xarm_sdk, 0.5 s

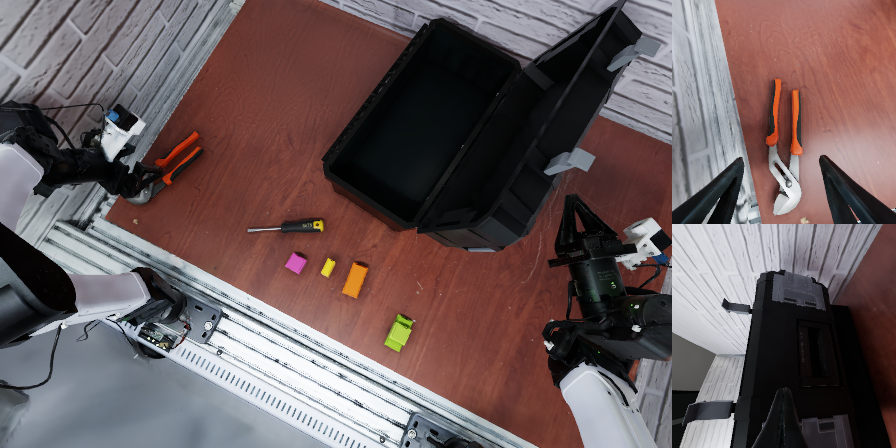R 434 -245 228, 83 56 -2, -2 0 -100, 0. L 224 478 78, 53 -16 -84, -25 -97 2, 75. Camera 143 3 754, 20 10 -97, 44 -90 -1
right.set_servo_cartesian([433.8, -244.7, 227.6, -90.9, 0.4, -56.2])
right.set_gripper_position(0)
left.set_servo_cartesian([223.9, 477.7, 78.1, 178.7, -33.3, -14.1])
left.set_gripper_position(709)

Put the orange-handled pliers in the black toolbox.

right.set_servo_cartesian([433.8, -244.7, 227.6, -91.0, 0.4, -56.2])
left.set_servo_cartesian([225.4, 475.8, 79.7, 178.8, -35.4, -14.9])
left.set_gripper_position(708)
